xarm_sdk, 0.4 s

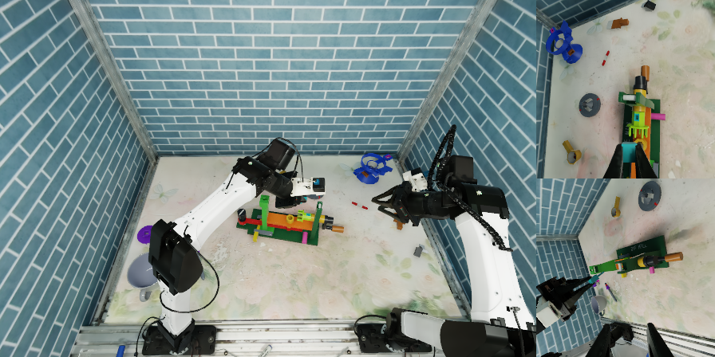R 270 -244 314, 46 57 -68, -30 -62 -73, 32. L 330 -51 256, 17 -64 -75, -95 10 -30, 12. Camera -126 62 903, 64 -1 -77, -1 -100 1
right.set_servo_cartesian([270.0, -244.1, 313.9, -133.0, -6.8, -32.6])
right.set_gripper_position(282)
left.set_servo_cartesian([330.3, -50.7, 255.7, -158.4, -36.6, -109.1])
left.set_gripper_position(108)

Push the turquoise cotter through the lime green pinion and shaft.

right.set_servo_cartesian([217.5, -321.6, 294.5, -155.1, -40.3, -30.6])
right.set_gripper_position(283)
left.set_servo_cartesian([342.1, -72.9, 230.9, -180.5, -43.6, -100.6])
left.set_gripper_position(0)
